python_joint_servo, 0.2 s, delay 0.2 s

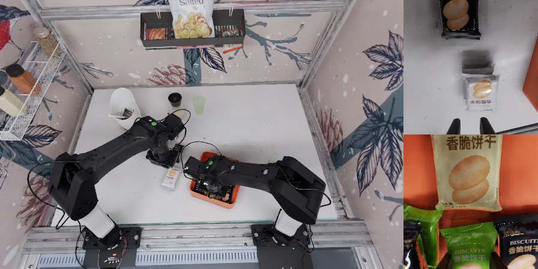R joints 59 97 58 -50 8 80, 165 -73 28, 11 -5 -99, -36 -93 1, 36. L joints -39 99 79 -70 0 -18, 240 112 108, -1 1 -100, -36 -93 0, 20. Camera -91 -34 866, 52 1 -85, -2 -100 -2
right.servo_j([1.022, 1.697, 1.016, -0.865, 0.138, 1.393])
right.gripper.move(0.036)
left.servo_j([-0.686, 1.722, 1.372, -1.220, -0.002, -0.310])
left.gripper.move(0.020)

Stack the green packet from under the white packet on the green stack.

right.servo_j([0.995, 1.588, 1.160, -1.148, 0.149, 1.362])
right.gripper.move(0.032)
